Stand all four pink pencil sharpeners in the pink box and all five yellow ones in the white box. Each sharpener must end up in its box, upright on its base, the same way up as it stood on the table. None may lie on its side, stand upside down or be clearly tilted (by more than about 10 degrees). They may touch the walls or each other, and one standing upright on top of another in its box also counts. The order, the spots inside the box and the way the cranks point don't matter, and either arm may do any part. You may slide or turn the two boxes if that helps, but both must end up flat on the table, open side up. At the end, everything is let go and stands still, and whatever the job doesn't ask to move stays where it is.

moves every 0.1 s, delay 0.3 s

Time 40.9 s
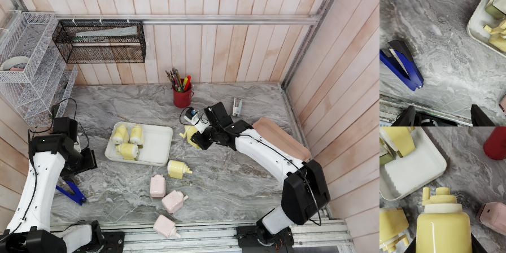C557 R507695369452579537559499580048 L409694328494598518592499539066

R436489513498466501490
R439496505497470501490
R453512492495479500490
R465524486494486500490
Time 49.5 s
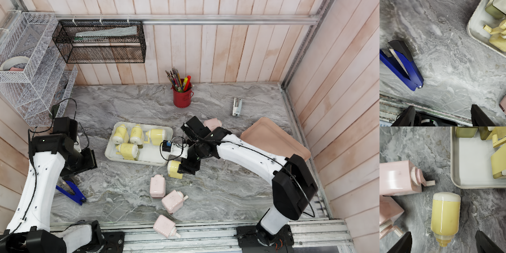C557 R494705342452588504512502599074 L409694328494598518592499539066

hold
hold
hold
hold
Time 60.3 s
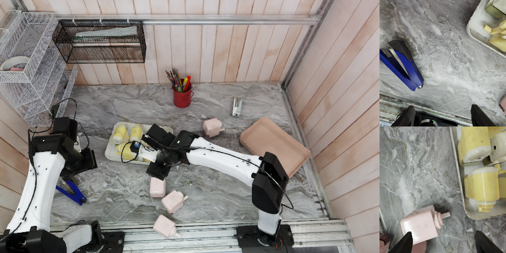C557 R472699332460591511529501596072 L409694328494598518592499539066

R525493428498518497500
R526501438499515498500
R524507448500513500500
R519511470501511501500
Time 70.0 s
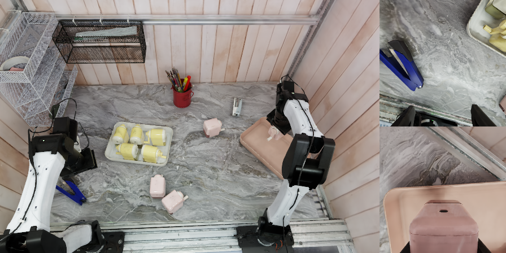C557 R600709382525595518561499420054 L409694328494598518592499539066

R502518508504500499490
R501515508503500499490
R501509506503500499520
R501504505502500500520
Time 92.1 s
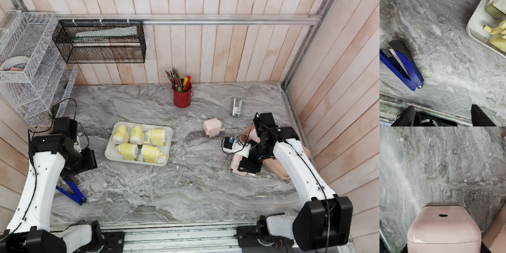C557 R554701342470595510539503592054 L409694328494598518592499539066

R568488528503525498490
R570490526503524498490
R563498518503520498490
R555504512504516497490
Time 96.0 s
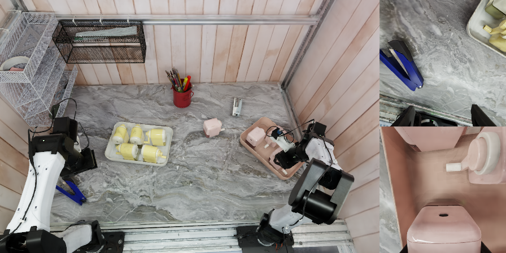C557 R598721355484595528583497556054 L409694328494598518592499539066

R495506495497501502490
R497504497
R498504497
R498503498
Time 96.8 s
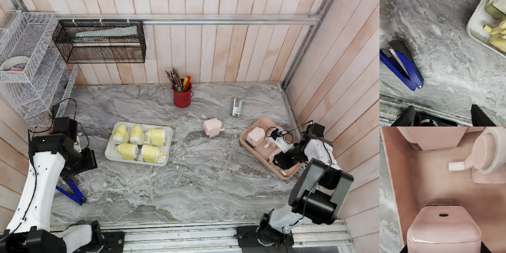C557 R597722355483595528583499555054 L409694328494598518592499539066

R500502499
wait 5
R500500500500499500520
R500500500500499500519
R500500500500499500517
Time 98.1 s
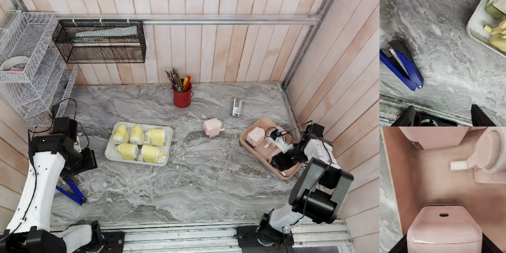C557 R597722354483595526583500555072 L409694328494598518592499539066

R499478501
R494461502
R488448503
R476448514502500499515
R467455524501502500515
R460471534498500501508
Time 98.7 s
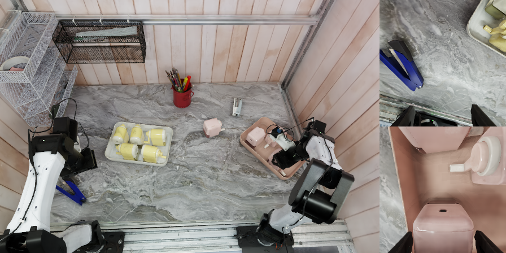C557 R597717355482595526583500556072 L409694328494598518592499539066

R460482541496500500500
R462493539494490498500
R464497534494480496500
R466498525495470495500
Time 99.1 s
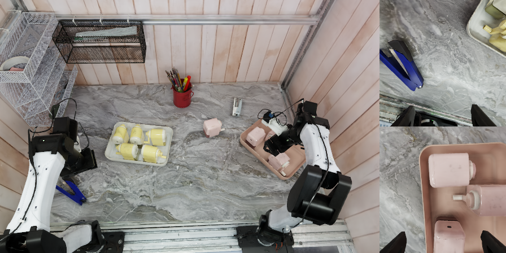C557 R587703363481594529579497561087 L409694328494598518592499539066

R466498519495463494500
R464500511496458493500
R463501507496455492500
R462502502496453491500
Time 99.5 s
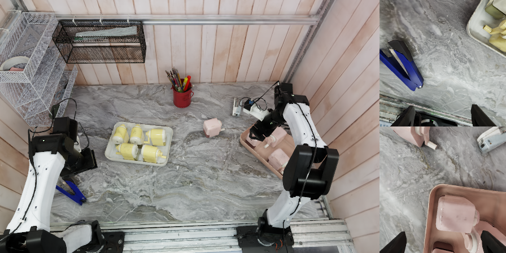C557 R572701377477595520566500575087 L409694328494598518592499539066

R462503501496453491500
R461505499497453491500
R460506497497454491500
R457506497498461491500
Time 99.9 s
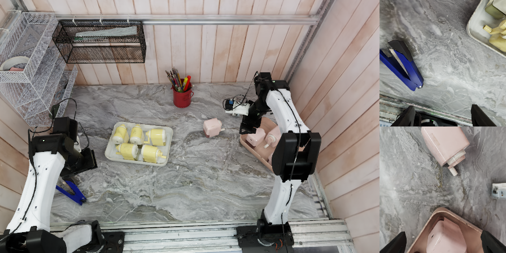C557 R556701385477597508522497598087 L409694328494598518592499539066

R454506497498468492500
R457508499498480494500
R462510502497490496500
R481513506497497496500
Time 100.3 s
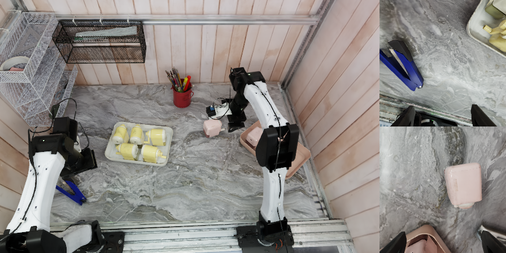C557 R539702387481598499477496597087 L409694328494598518592499539066

R497514508497500496500
R508511504496502496500
R510506501497503497500
R508503498498502497500
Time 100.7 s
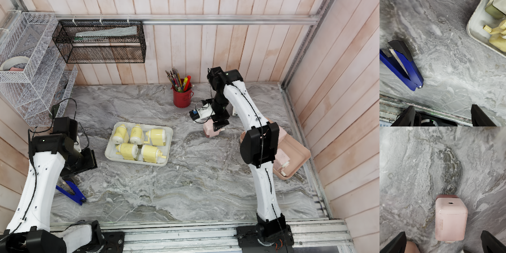C557 R525704389483599498462496592087 L409694328494598518592499539066

R507502497498502497500
R506502497498502497500
R506502497498502497500
R505502498498502498500
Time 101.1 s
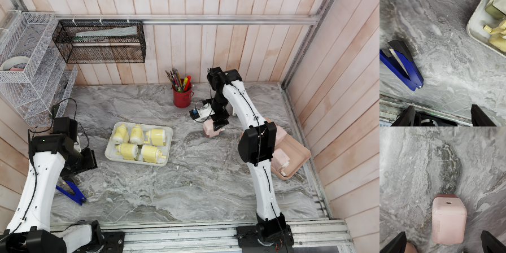C557 R525706390484599496462497593087 L409694328494598518592499539066

R504502499
R502501500
R501501500
hold
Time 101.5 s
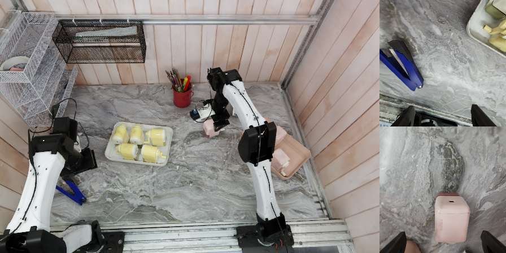C557 R526706390486599495463499593087 L409694328494598518592499539066

hold
hold
R501508505
R503514510
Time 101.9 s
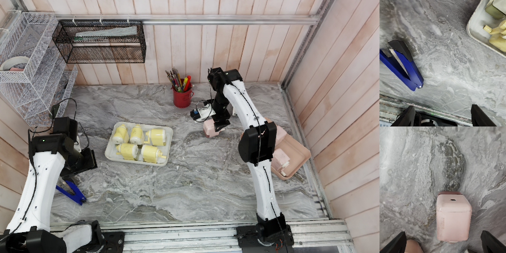C557 R527706390486599495464500593087 L409694328494598518592499539066

R505524513
R505529516
R503530513503498501500
R500531510503497501500
R498525508503496501500
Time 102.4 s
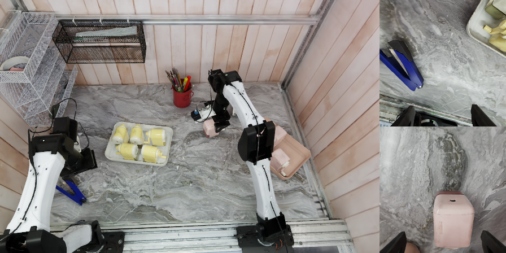C557 R528711391487599493466502594087 L409694328494598518592499539066

R497516509504497501500
R497507509505497502500
R499505505503497501500
R499503503502497501500
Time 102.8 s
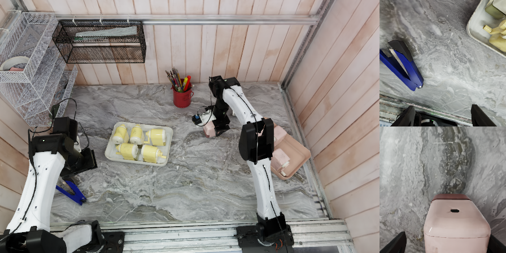C557 R529721393487599492466503594087 L409694328494598518592499539066

R499501503502497501500
R499501502502498501500
hold
hold
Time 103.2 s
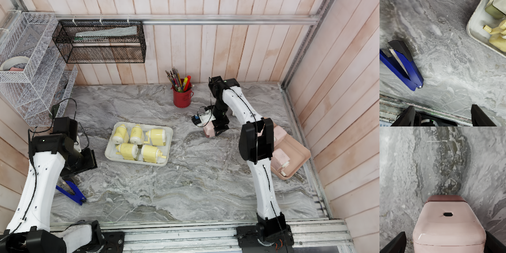C557 R529722394487599494465501594087 L409694328494598518592499539066

R500497501
R500496501
R500495500
R500496499
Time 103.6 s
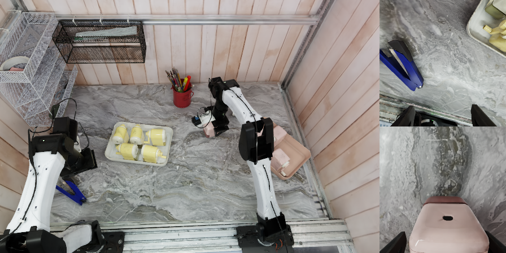C557 R529723394487599494464501593087 L409694328494598518592499539066

R499495500
R499495500
R499494500
R499494500
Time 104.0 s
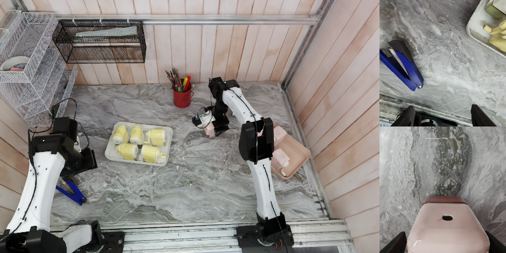C557 R529724394487599494464500593087 L409694328494598518592499539066

R499494500
R499495500
R499497500
hold
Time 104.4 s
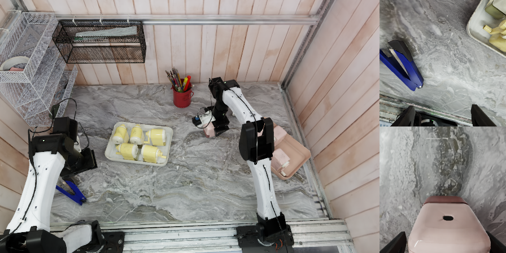C557 R529724394487599494464501593087 L409694328494598518592499539066

hold
hold
R499500500499500500460
R500499500499500500460
R500499500499500500460
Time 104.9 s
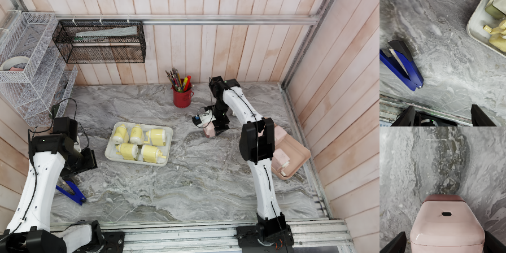C557 R529722394486599495464499593087 L409694328494598518592499539066

R500501500499500500460
R500503500499500500460
R500504500499500500460
R500494499499502500490
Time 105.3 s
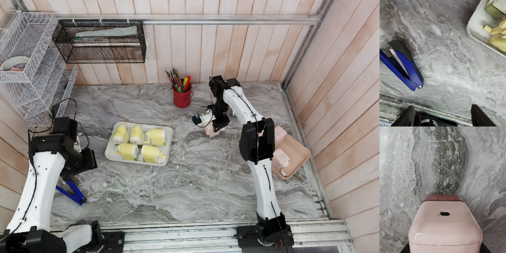C557 R529721394486599495464499593054 L409694328494598518592499539066

R501484499499504500490
R508465493499511500490
R514452486498518500490
R530446476497526500490
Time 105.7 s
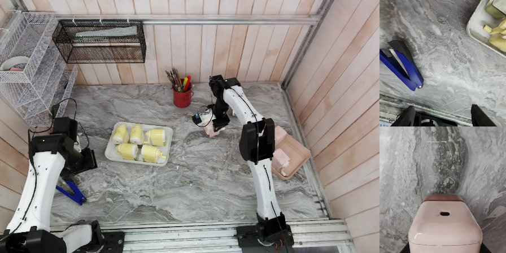C557 R529719394486599496464499593054 L409694328494598518592499539066

R543435473500532500490
R555438473502536500490
R562450475502537500490
R564470479500538500490
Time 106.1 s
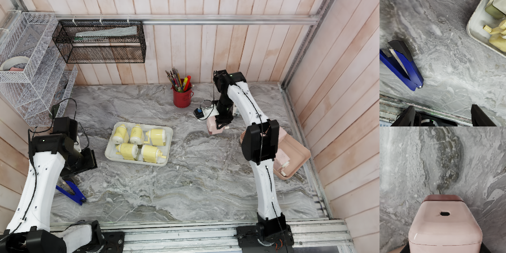C557 R534709392486599495479502598054 L409694328494598518592499539066

R565483483499538499490
R565490485499538499490
R566491487501537499490
R568493486503536498490
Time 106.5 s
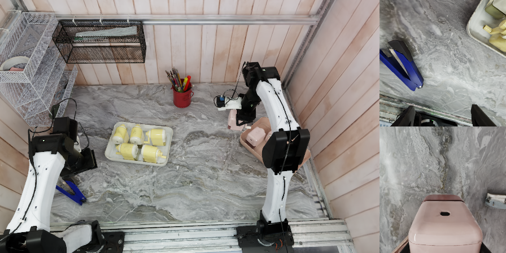C557 R555693385484599503517500599054 L409694328494598518592499539066

R570495485504534497490
R572502483504531497490
R573507482503529497490
R571513481503520496490
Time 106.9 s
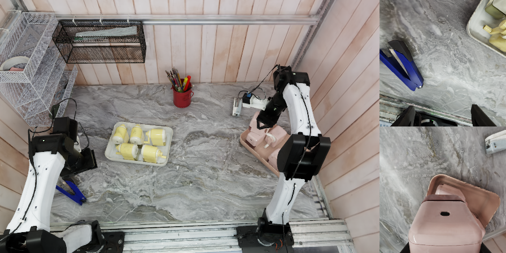C557 R577692379485599505553504585054 L409694328494598518592499539066

R567516481503512496490
R550518484504504496490
R535519487504499495490
R513519493504496496490
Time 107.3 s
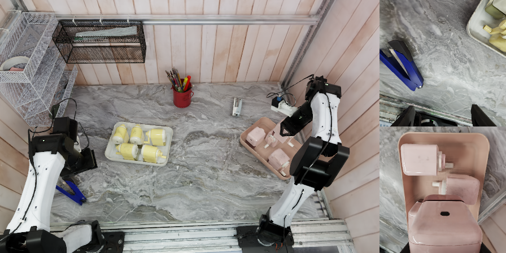C557 R599694373487599508574505567054 L409694328494598518592499539066

R499516500505495495490
R497507504506496495490
R499500506506497495490
R502495506505498495490
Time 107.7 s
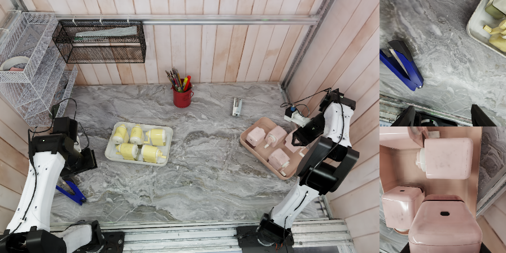C557 R612704366487599507579506562054 L409694328494598518592499539066

R502496504504499496490
R501496502503499497490
R501496501503499497490
R501498500
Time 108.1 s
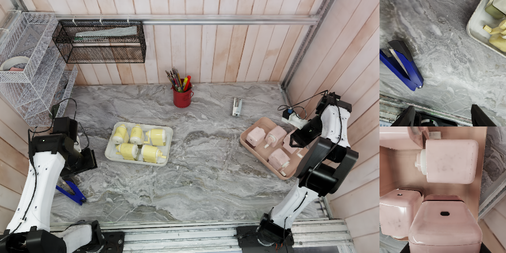C557 R611705366488599509578503563054 L409694328494598518592499539066

hold
hold
hold
hold
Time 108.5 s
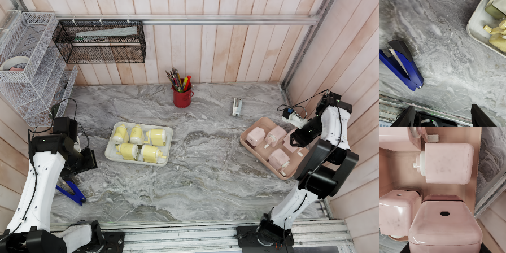C557 R611704367490599512577500564054 L409694328494598518592499539066

hold
R501509502
R503517504
R504527506
R505533508499499501490
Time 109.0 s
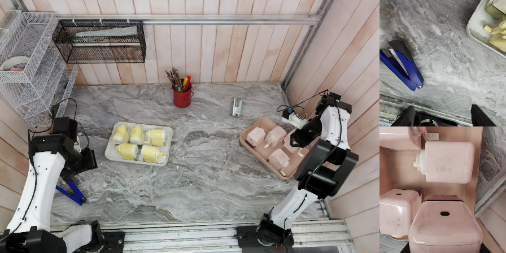C557 R611704366491599512577499564054 L409694328494598518592499539066

R505537508
R505539507
R504535505
R503528504
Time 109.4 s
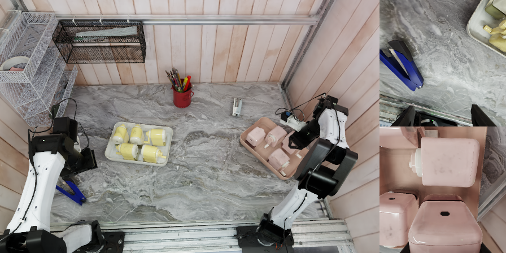C557 R612710367491599512577499564054 L409694328494598518592499539066

R503519504500500500520
R503514503499501500520
R502511503499501501518
R501511501
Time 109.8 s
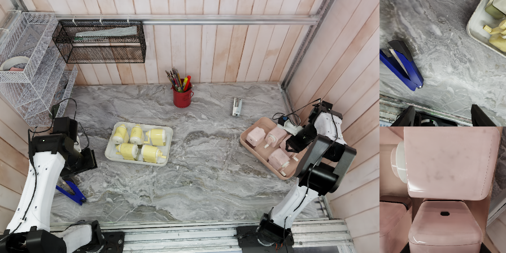C557 R612718368491599511576499565054 L409694328494598518592499539066

R501511499497501502500
R500511499497501502500
R499500498497501502500
R499486499
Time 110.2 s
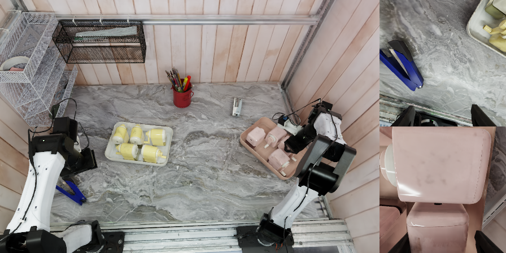C557 R613718369492599514576497565072 L409694328494598518592499539066

R495461492
R490442486
R484436468
R481434453
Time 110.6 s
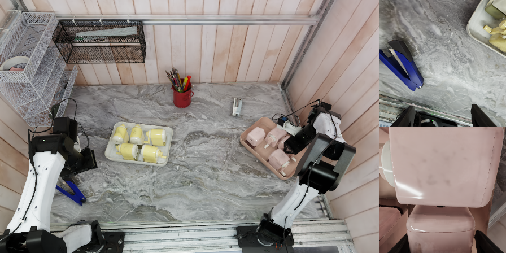C557 R612719369491599511576500565072 L409694328494598518592499539066

R475448441
R470467435
R472484443496500502500
R478490458497499502500
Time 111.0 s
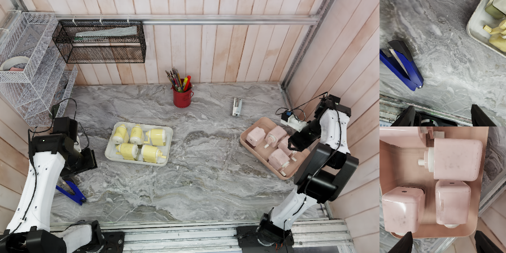C557 R609701362492599514576497565072 L409694328494598518592499539066

R488494477
R494497487
R497497492
R498497494
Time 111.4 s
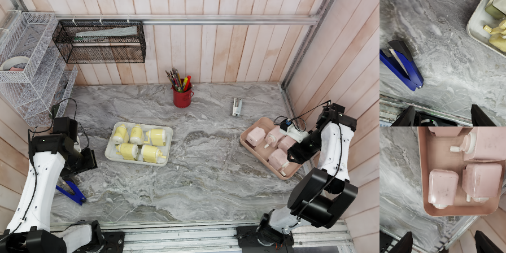C557 R602695347492599513576498565072 L409694328494598518592499539066

R498497494
R498497494
R498497494
R499497496
R499498498
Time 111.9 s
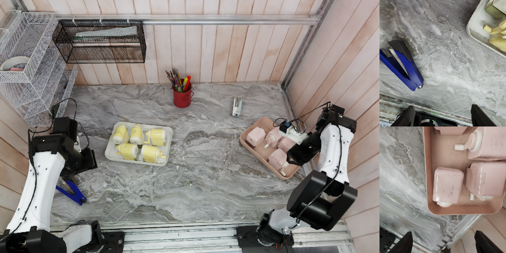C557 R601695345491599512576499565072 L409694328494598518592499539066

hold
hold
hold
hold
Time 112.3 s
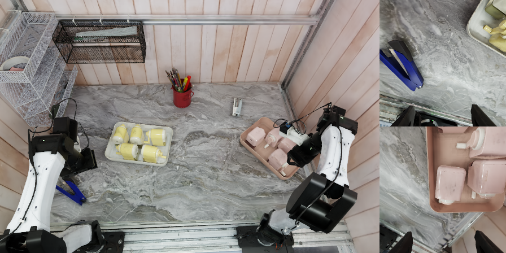C557 R601694344491599512576499565072 L409694328494598518592499539066

hold
hold
hold
hold
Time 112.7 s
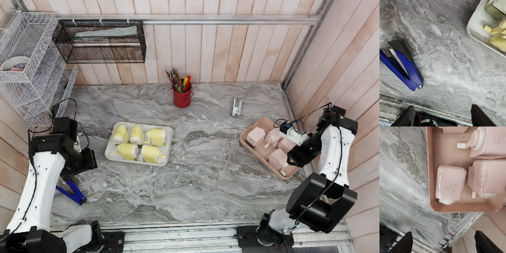C557 R601694344491599512576499565072 L409694328494598518592499539066

hold
hold
hold
hold
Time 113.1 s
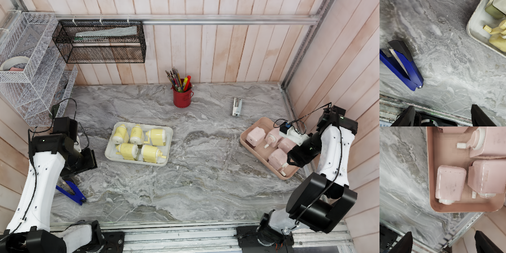C557 R601694344491599512576499565072 L409694328494598518592499539066

hold
hold
hold
hold
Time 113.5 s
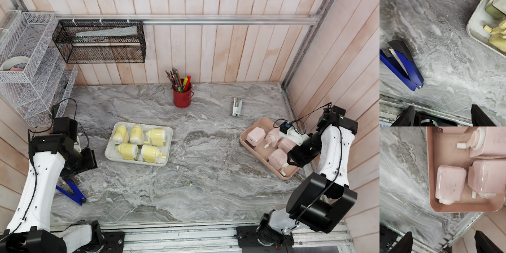C557 R601694344491599512576499565072 L409694328494598518592499539066

done
